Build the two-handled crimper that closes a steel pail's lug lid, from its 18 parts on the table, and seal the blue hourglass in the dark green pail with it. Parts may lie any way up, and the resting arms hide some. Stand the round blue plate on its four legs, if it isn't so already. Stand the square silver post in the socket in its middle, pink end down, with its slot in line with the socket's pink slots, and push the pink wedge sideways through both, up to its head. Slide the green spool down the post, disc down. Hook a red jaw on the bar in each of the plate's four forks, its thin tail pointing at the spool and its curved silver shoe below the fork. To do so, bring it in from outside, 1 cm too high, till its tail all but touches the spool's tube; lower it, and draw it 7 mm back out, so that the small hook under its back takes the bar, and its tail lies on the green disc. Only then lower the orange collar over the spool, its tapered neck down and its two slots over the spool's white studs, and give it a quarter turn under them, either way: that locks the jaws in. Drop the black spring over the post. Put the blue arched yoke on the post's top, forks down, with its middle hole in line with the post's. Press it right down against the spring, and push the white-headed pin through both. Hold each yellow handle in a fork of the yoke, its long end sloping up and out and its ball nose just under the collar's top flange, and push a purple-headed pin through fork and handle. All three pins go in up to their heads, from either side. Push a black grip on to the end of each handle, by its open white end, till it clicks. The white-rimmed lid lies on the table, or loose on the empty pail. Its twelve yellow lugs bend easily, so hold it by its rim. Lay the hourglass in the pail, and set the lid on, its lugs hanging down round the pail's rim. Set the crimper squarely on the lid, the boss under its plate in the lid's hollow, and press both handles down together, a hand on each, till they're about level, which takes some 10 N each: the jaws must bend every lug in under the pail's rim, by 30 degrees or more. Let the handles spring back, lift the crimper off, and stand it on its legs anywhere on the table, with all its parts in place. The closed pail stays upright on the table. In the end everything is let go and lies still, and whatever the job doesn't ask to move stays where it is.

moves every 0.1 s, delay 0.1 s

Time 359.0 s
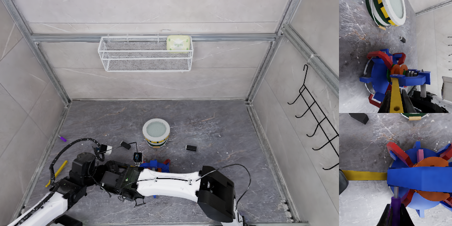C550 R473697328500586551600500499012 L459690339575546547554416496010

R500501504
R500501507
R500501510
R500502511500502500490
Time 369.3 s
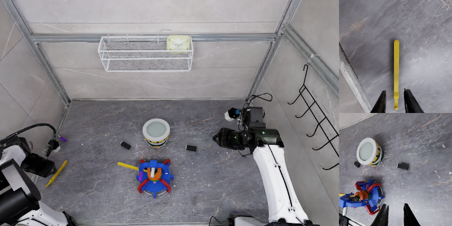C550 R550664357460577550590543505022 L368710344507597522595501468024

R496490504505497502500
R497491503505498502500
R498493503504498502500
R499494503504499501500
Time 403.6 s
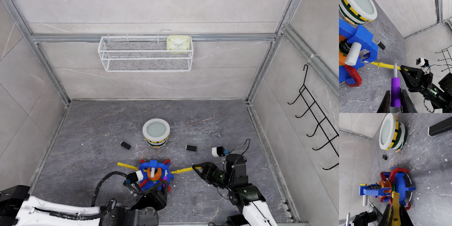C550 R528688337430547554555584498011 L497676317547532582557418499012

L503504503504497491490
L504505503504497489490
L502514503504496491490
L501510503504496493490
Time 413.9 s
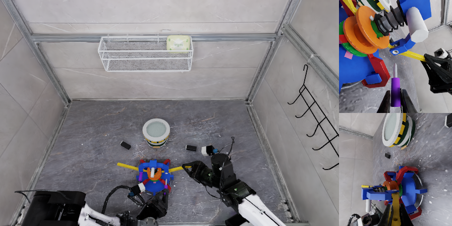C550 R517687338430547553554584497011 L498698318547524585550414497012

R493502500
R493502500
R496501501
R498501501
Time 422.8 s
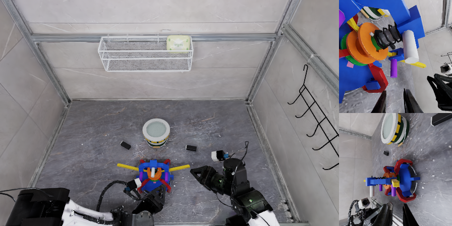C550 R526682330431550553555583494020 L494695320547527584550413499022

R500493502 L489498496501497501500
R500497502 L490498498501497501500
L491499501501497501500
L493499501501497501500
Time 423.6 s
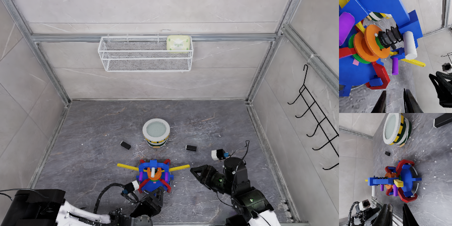C550 R525681330431549553555583495020 L492694318546527585551414500022

L498499501
hold
hold
hold
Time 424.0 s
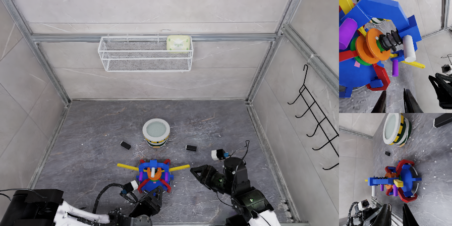C550 R525681330431549553555583495020 L491694319545526586551414500022

R502492504502498500500 L500486500
R504485507504495499500 L500471500
R505478509506493498500 L501456500
R501484503505492498500 L504464500
R500497501506489496500 L501468501499500503500
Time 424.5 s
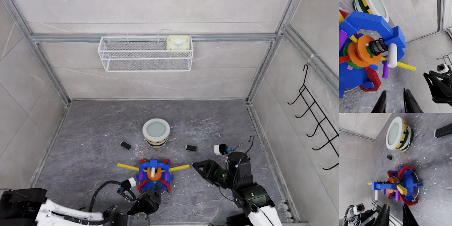C550 R528676334431547555556583499020 L491684319545525586548412500022

R502510503508487495500 L498472503499499506500
R505515508509486494500 L497462504498499506500
R506517512513483494505 L490466516495495507500
R505518514516480493505 L480479526492490512500
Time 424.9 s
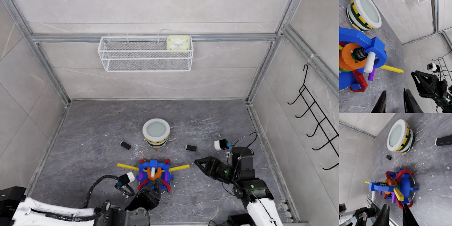C550 R530677338429548553560579509021 L491673319544526586550413501022

R502514509514482495500 L480496525491491514500
R501513509516480495500 L478507525489491516504
R503513510518479494500 L476512526487491517500
R502509508516483496500 L482510522489492513500
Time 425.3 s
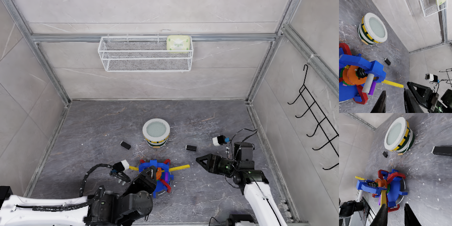C550 R533684344425548546563574525024 L484668328530536588557419514025

R503507511518482495507 L482511523488492513500
R503504514521481495507 L480512525487491514500
R503502512517484496500 L483509523489492512500
R504506512517483496500 L481507525488491512507
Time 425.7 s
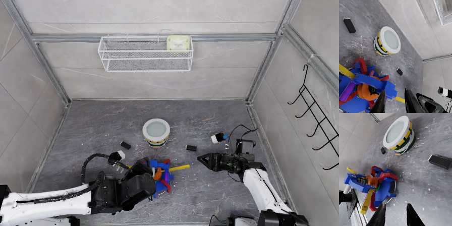C550 R536689350422547541562566543031 L476669337514547587564428529026

R504507512519481495500 L479508525487490513507
R503506510514484497500 L484507522489492511500
R503510508514483496506 L481508524488491512500
R504510508514482496506 L478509525487490513500
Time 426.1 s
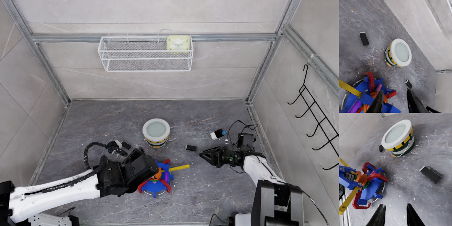C550 R539692356420546538559553561032 L470669345499556583566439542032

R503509505511485498500 L482506522489492511500
R503511505511484498500 L480507523488491512507
R503512505512483497500 L478508524486490513507
R502510504509485498500 L483506522488492511500
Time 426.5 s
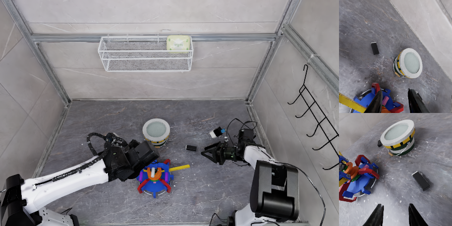C550 R542696362418546533552539576036 L464670353483562576566450555037

R503512504509485498506 L478508524487491512500
R503513503510483498506 L475508523486490514500
R502511502507486499500 L480506520488492512500
R503512502507485499500 L477509523487491513506
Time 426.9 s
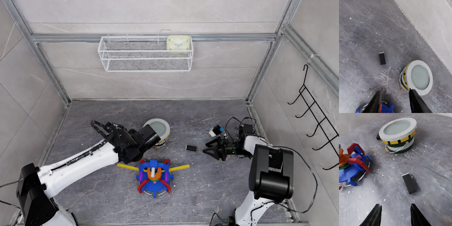C550 R545700369417548527542524587041 L457670362468567568563461568039

R503513502508484498500 L474510523485490515506
R502511501505487499500 L479508520487492512500
R500515499505487498500 L480521516487493512500
R499516498504487498500 L482533510486495512500
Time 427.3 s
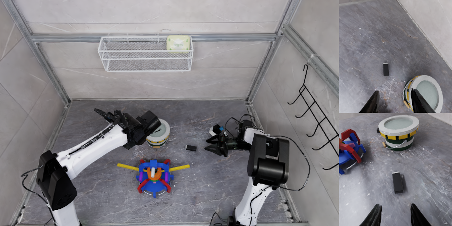C550 R547703375416548523531509595041 L452672371455569557558474577044

R499517501504487497500 L486535511487495510500
R486522500501490498500 L491542510489496508500
R472525496499493499500 L494544506491498506500
R462528497497494500500 L498547504492500504500
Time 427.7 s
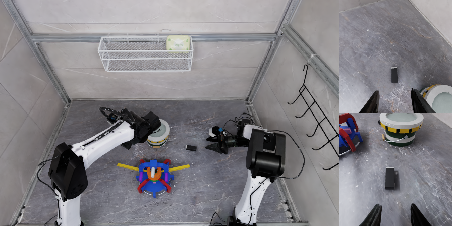C550 R548707379416550520521496598041 L448682373446569548556487582044

R468524495495496501500 L499538503493500503500
R482518494493499502500 L500542504493500502500
R493511491492501502500 L500544505493500502500
R497509489491502502500 L499547503492500502500
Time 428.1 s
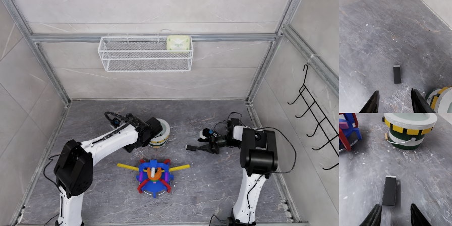C550 R539712381415551517514492599041 L448691374445570545556491582044

R497509487490502502500 L499546503492500503500
R497509486489502502500 L499540503493500502500
R497507487491501502500 L499534503494500502500
R498505491493500501500 L498528502495500501500
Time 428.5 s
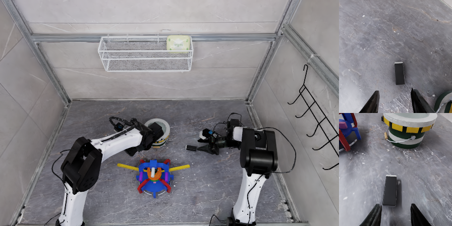C550 R539713380415551517516494599041 L449702375443571543556495582044

R498503493495500501500 L498525503495499501500
R499501496 L498522503495499501500
R499500498 L499521504495500502500
L500519505495500501500
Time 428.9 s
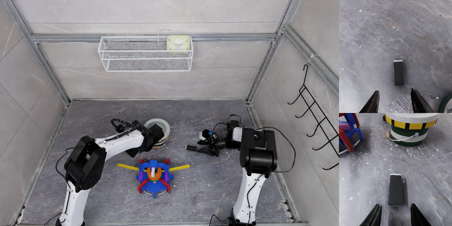C550 R539714378415551514516500599041 L449707376443571542556496583044

L501517506495500501500
L501516507496500501500
L500514506496499501500
L499512504496499501500
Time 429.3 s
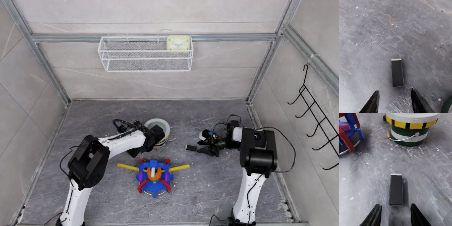C550 R539714378415551514516500599041 L450709377443571541557497582044

L498510503496499501500
L497509501496500501500
L497509501496500501500
L497509501496500501500
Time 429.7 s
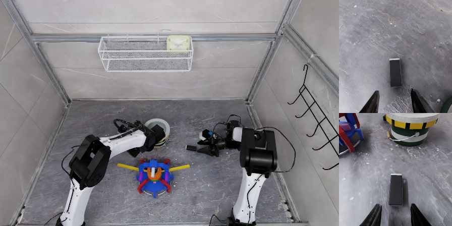C550 R539714378415551514516500599041 L450710377443571541557497582044

L498509501496499501500
L499506500
L499502499
L499499497
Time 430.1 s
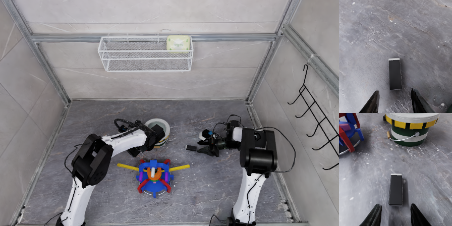C550 R539714378415551514516500599041 L450712378443572539556499583044

L499498498
L499498499
hold
hold
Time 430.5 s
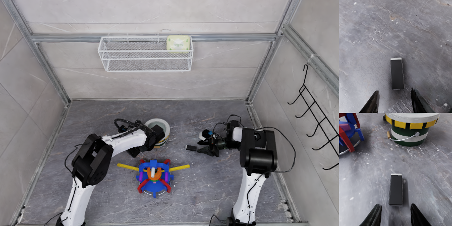C550 R539714378415551514516500599041 L449713377442572538556501583044

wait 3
R493504502 L496506505
R487508503 L493511508
R487509503500501500500 L492513509501501500500
R486509504 L491516508
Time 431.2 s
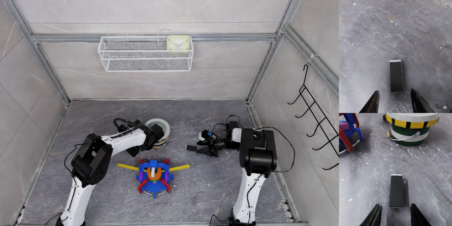C550 R538715378415551514517500599041 L449713378442572538556501583044

R488508505 L493518505
R490508506500502500500 L494517505
R491508506 L495517505
R492507505 L494517504
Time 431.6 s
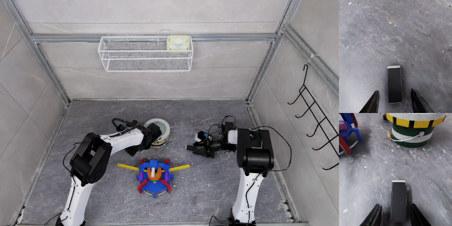C550 R533717378415550514517501599041 L446715381443572539556500583044

R493506505 L494517504
R492506505 L493516503
R493506505 L494515503
R495506504 L495513501
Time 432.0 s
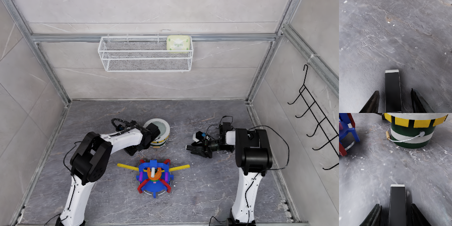C550 R531719379414550515517501599041 L445717383443572539556499583044

R498505503 L497512500
R499504502 L497511498
R499504501 L497511498
R499504501 L497511498
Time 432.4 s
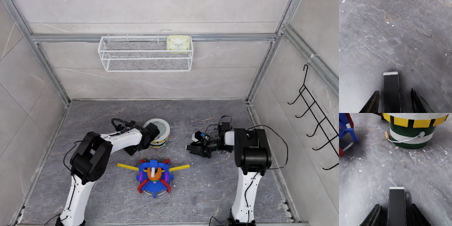C550 R530719379414549515517501598041 L445718383443572539556499583044

R499504501 L497510498
R500504501 L497508498
R500503500 L498504499
R500503500 L499502500
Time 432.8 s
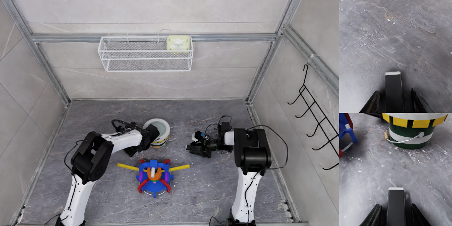C550 R530719380414549515518501598041 L444720383443572539557501582044

R500503500 L499502500
R500503500 L499503499
R501503500 L500502499
R501503500 L500502499
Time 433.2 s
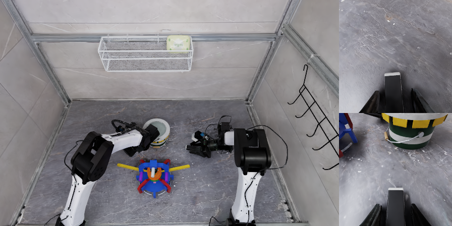C550 R530719380414549515518501598041 L444720383442571540557500582044

R501503500 L500502499
R501503500 L500502499
R501503500 L500502499
R501503500 L500502499
R501503500 L500502499
R500502500500501499495 L500502499499500499495
R500502499500501499495 L500502499499500499495
R500502499500501499495 L500502499500500499495
R501502499500501499495 L501502500500500499495
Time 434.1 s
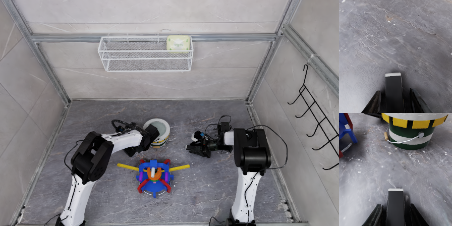C550 R529719380414549515518501598037 L444720383442571540557501582040

R501502499500501499495 L501502500500500499495
R502502499500501499495 L502502500499500498495
R502502500500501499495 L502502499499500498495
R502502500500500498495 L502502499499500498495
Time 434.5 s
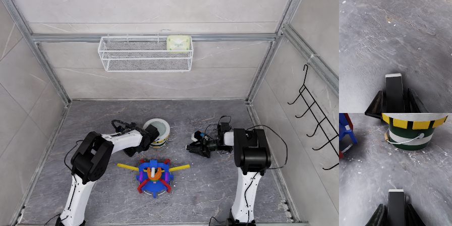C550 R529719380414549515518501598031 L443720383442571540557501582033

R502502500500501498495 L502502500500500498495
R502502500500501498495 L502502500500500498495
R502502500500501498495 L502501500500500498495
R503502500500501498495 L501501499499500499495
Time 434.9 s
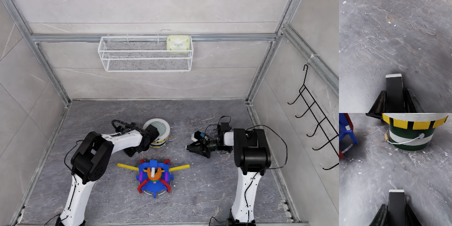C550 R529719380414548515518501598024 L443720383441571540557501582026

R503502500500501498495 L501501499499500499495
R503502500500501498495 L501501499499500499495
R503502500500501498495 L502501499499500498495
R503502500500501498495 L502501500500500498495
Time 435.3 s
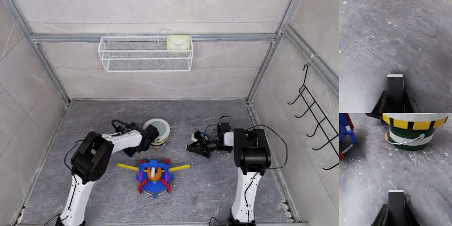C550 R529719379414548515518501598022 L443720383441571540557501582022

R503502501500501498507 L502501500500500498495
R503502500 L502501500500500498507
R503502501 L502501499
R503502501 L501501499
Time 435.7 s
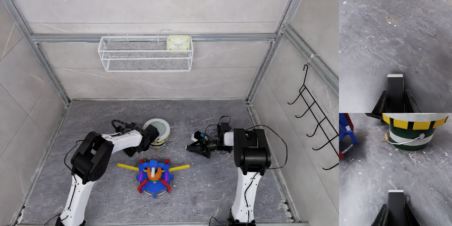C550 R529719379414548515518501598022 L443720383441571540557501582022

R503502500 L501501499
R503502500 L501501499
R503502500 L502501499
R503502500 L502501499
R503502500 L501501499
R503502500 L501501499
R503502500 L502501499
R503502501 L501501499
R503502500 L501501499
R503502500 L501501499
R505487500500501498490 L498488493499500499490
R507472500 L495475486
R523459495 L493455483
R538448489501500498490 L491435480
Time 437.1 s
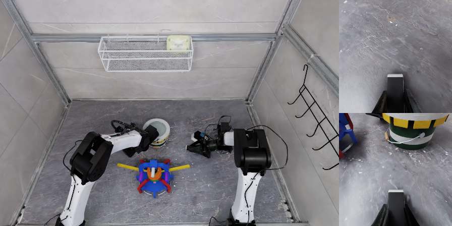C550 R530719379415551515518502598021 L443719381442572539557502582021

R531435476502497496490 L493421485501507500490
R515427463503494493490 L495415489502512501490
R498438467503493496490 L496433493503512503490
R488446466502493497490 L496453492501514505490
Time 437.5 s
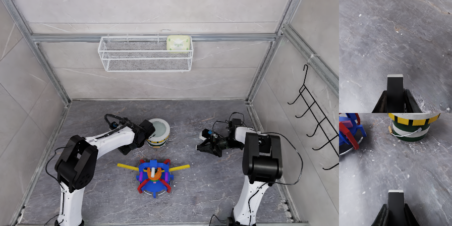C550 R541707373423562515519500598021 L442704377447575539561501580021

R487456465500495497490 L495468491499516506490
R486455462499495495490 L496471491499518506490
R488458472501496498490 L500467498503514503490
R489457473501497498490 L502463501505514501490
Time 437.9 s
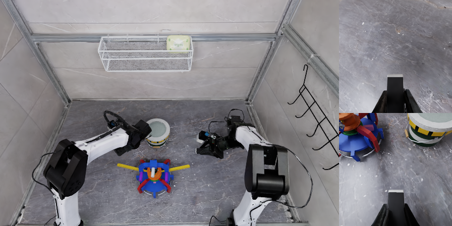C550 R538698364429570509512499599021 L439701373449576540570509570021

R489458470500497497490 L502465501505516501490
R487452465501497496490 L500467497503518502490
R488456473502498499490 L501468500505514501490
R488456473501498499490 L503467501505515501490
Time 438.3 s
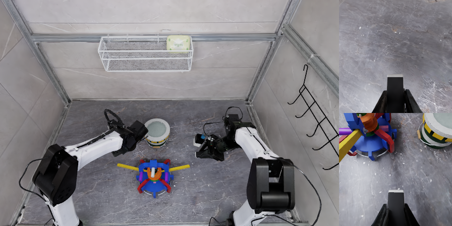C550 R536691355437577506507498600021 L439698370455578544580513559021

R488457471500498497490 L502469501505516501490
R485451466500497496490 L501469498504517501490
R488455473 L501468501506513501490
R490472473501500499490 L500466501506516501490
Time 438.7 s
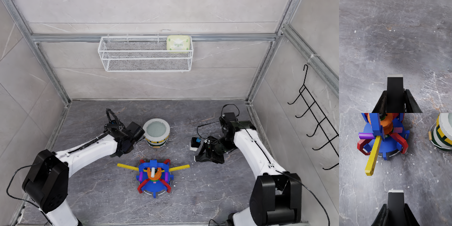C550 R534684347445583502502499600021 L440697368462579547587515546021

R490490471500500498490 L499467498504520501490
R490493476 L498466494503524501490
R491489485501500503490 L499463495503526501490
R493484495502502506490 L501464496503528501490
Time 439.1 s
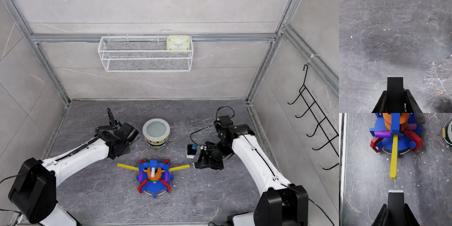C550 R533684340452588499500501600021 L439694365471582550595516528021

R493483497502501507490 L501467495502529501490
R492482497503501508490 L501469494502529502490
R492482497503501509490 L502468493502529502490
R491483497503501509490 L502468493502529501490
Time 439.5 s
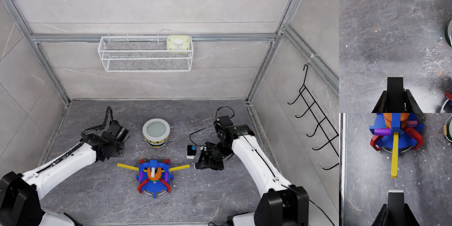C550 R533684339453588500501500600021 L438691362485585551599517502021

R491486498502500508490 L501469492502529501490
R493491499500500506490 L499471489501529502490
R496495500499500504490 L500472487500530503490
R498497501 L500472486500530503490
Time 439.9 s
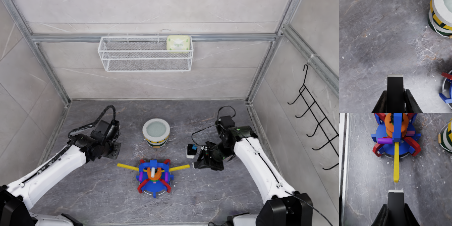C550 R531681339449586502501498600021 L438687360497587550596516478021

R499498501 L500471486501530502490
L501467488502530501490
L502463489503530500490
L502462489504531500490
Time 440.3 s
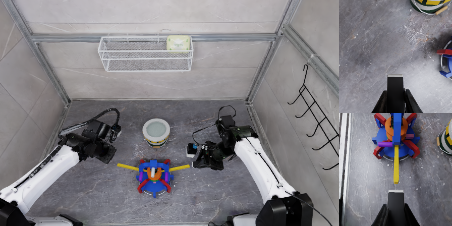C550 R531679339447584502501498600022 L437686355509591540585514449021

L502464487503531501490
L501465486503531501490
L501466485502531501490
L500469485502531501490
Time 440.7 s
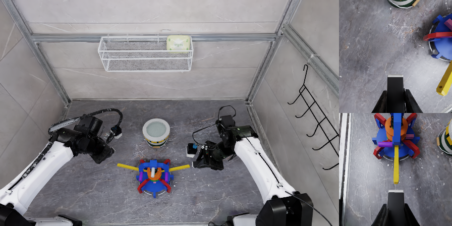C550 R531679339447585502501498600022 L437682352519593532570511429021

L500472483500531501490
L500475483499531502490
L500476482499531502490
L500476481499531502490
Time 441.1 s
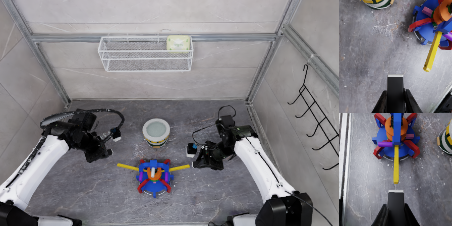C550 R531680339447585502501499600022 L436677348527594520545506411021

L499476480499531501490
L500479479499531501490
L500483479499531501490
L503494482500524501490
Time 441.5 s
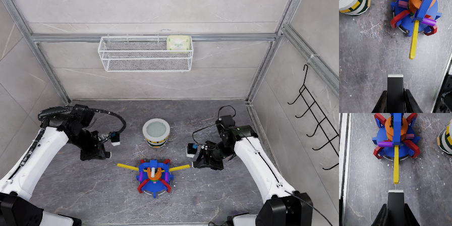C550 R531680339447585502501499600022 L436674344530595507519502402021

L505500487501516500490
L506503490503510500490
L506505493503507500490
L507502496504506499490
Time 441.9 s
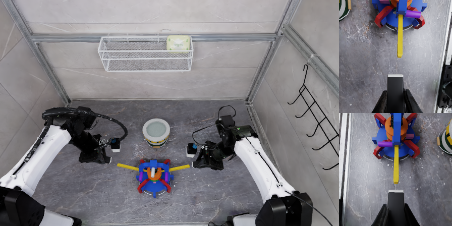C550 R531680339447585502501499600022 L437677341529596498504497400021

L506498499506505499490
L506497500506504499490
L506497499506504499490
L506497499506504499490
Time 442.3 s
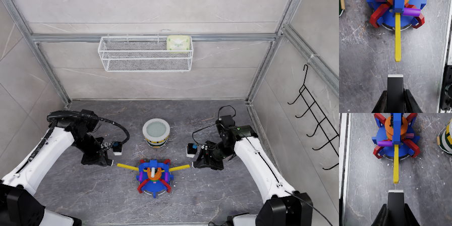C550 R531680339447585502501499600022 L438681340529596497502497400021

L506495499505504499490
L505492500506503499490
L504490500506503499490
L504490499505503499490
